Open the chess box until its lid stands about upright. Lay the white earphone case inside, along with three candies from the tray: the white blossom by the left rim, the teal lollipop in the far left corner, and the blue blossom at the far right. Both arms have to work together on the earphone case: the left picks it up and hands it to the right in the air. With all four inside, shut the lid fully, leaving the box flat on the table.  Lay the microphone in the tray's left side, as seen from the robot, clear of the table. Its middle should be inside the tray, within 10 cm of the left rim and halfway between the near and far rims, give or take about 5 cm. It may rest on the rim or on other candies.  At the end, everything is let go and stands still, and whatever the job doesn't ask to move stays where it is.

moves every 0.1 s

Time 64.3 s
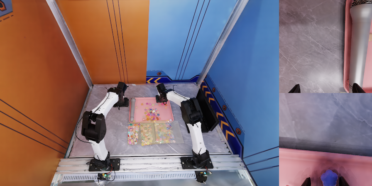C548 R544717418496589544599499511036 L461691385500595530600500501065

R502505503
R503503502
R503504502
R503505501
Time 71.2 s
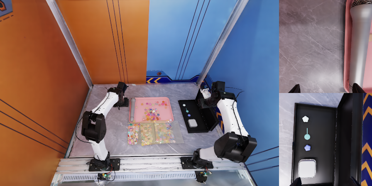C548 R614669371513589543598483505060 L461691385500595530600500501065

R527496484496503497500
R521499490497500497500
R517497495499499497500
R514496497
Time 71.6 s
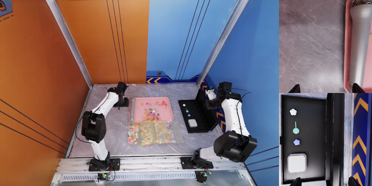C548 R621669368516590540598481503060 L461691385500595530600500501065

R511496498
R510495499
R507496500
R508496500
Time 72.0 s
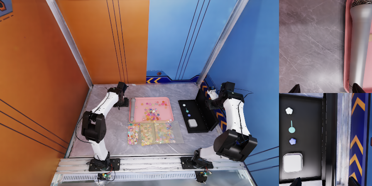C548 R624669368517590540598480504060 L461691385500595530600500501065

R508496500
R507495500
R504495500
R502495500
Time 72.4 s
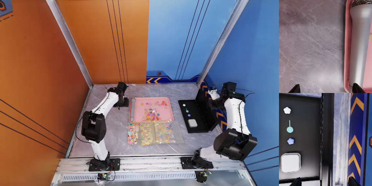C548 R626669368516590540598480504060 L461691385500595530600500501065

R502495500
R502496500
R502496499
R501496499
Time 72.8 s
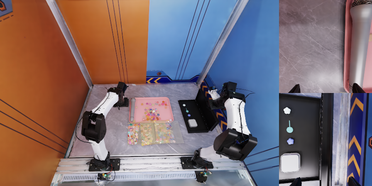C548 R626669368516590540598480504060 L461691385500595530600500501065

R501497499
R500497500
R500498499
R500498499
R500498499
R500498499
R500498500
R500498500
R500498500
R500498500
R500498500
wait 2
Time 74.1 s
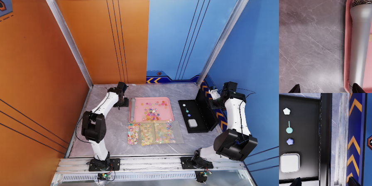C548 R626668368517590541598480504060 L461691385500595530600500501065

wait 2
R502512500499500501500
R504524501
R505536501
R504543502
R498534504501499495500
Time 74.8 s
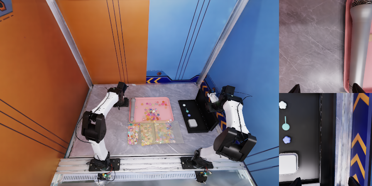C548 R627678367516591538598481504060 L461691385500595530600500501065

R491523505503499489500
R484513504503499480495
R479507505503500475495
R480507504503502472492
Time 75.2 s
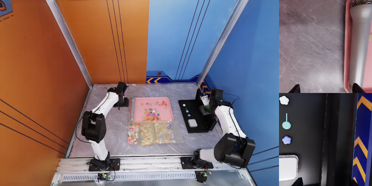C548 R619682367529586542593464510055 L461691385500595530600500501065

R483510502503505471492
R486513500503507470492
R488513500504508469492
R490513499505508469492
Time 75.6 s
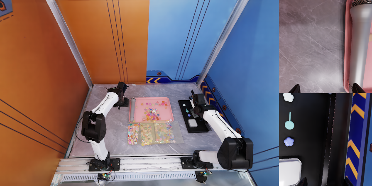C548 R609686367549575544579440512044 L461691385500595530600500501065

R490514499505508468495
R490520499504508469500
R490524499504508469500
R492526498505508477500
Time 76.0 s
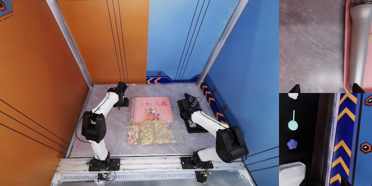C548 R601693368567559545561422512041 L461691385500595530600500501065

R493528498506507485500
R496530498507507491500
R497533498506506493500
R496531497505505494500
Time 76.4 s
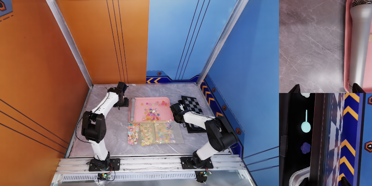C548 R598703368572554544556418508041 L461691385500595530600500501065

R495527496504504495500
R492515496504503495500
R488507495503502495500
R484503495502502494500
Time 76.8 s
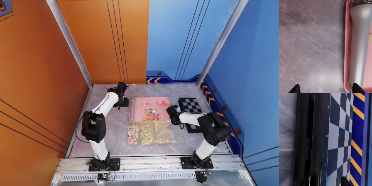C548 R593708369572553545557418506041 L461691385500595530600500501065

R481501495502502494500
R483491493500503498500
R487482489498503502500
R492475489498503505500
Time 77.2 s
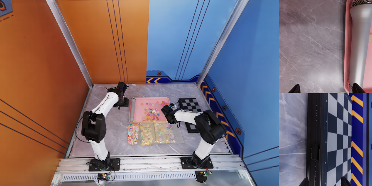C548 R586705370571554546560420503041 L461691385500595530600500501065

R494474488497502507500
R498483488497501504500
R501494489496500501500
R503503489495500498500
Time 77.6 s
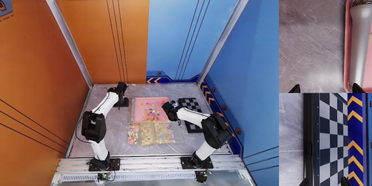C548 R584698369567559546566425501041 L461691385500595530600500501065

R503505491496500497500
R503503492497500497500
R503503493497500497500
R503503494498500497500
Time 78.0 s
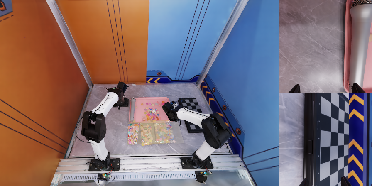C548 R585698368567560544565424503041 L461691385500595530600500501065

R502503495498500497500
R502503496
R502502497
R502501499
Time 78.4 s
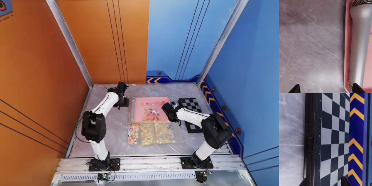C548 R585699367567560544565424504041 L461691385500595530600500501065

hold
hold
hold
hold
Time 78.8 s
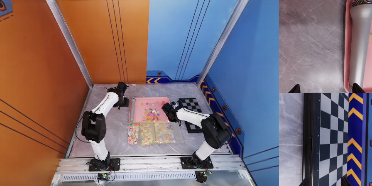C548 R585699367568559544564423504041 L461691385500595530600500501065

hold
hold
hold
hold
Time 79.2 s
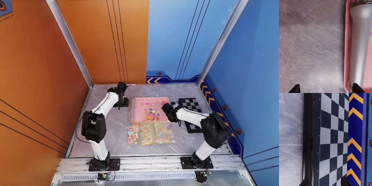C548 R585699367568559543563423504041 L461691385500595530600500501065

hold
hold
hold
hold
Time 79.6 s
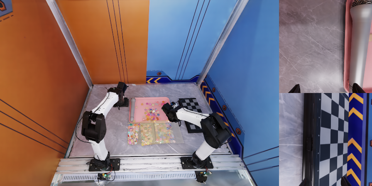C548 R585699367568559543563423504041 L461691385500595530600500501065

hold
hold
hold
hold
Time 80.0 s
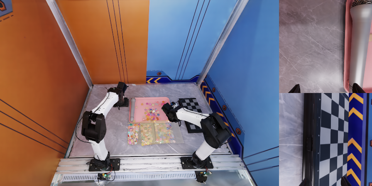C548 R585699367568559543563423504041 L461691385500595530600500501065

hold
hold
hold
hold
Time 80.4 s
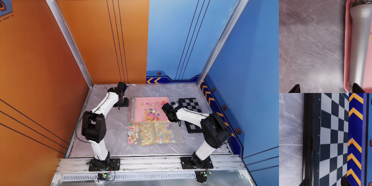C548 R585699367568559543563423504041 L461691385500595530600500501065

done
